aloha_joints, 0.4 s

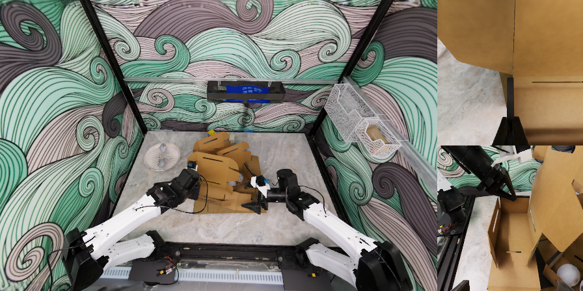R joints 26 61 33 -8 -49 -26, 201 -64 175, 15 91 -39, 98 -18 -4, 92. L joints -41 59 47 -42 -19 -24, 241 167 165, 64 -12 -76, -19 -98 -1, 6. Camera -139 30 882, 65 4 -76, 5 -100 -1
[-0.713, 1.026, 0.818, -0.737, -0.337, -0.411, 0.06, 0.459, 1.072, 0.569, -0.134, -0.849, -0.458, 0.99]

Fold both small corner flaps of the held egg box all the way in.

[-0.709, 0.993, 0.806, -0.723, -0.342, -0.398, 0.02, 0.469, 1.097, 0.564, -0.070, -0.817, -0.448, 1.00]
